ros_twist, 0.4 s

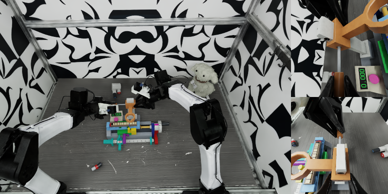R 407 -5 166, -1 86 -52, 100 1 0, 26. L 399 111 166, 53 -71 -47, -68 -2 -73, 14. Camera -130 -47 861, 64 -1 -77, -1 -100 0

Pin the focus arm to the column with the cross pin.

right_twist: {linear: {x: 0.000, y: 0.000, z: -0.002}, angular: {x: -0.01, y: 0.00, z: 0.00}}
right_gripper: {position: 0.012}
left_twist: {linear: {x: 0.000, y: 0.001, z: -0.001}, angular: {x: 0.00, y: 0.00, z: 0.00}}
left_gripper: {position: 0.000}
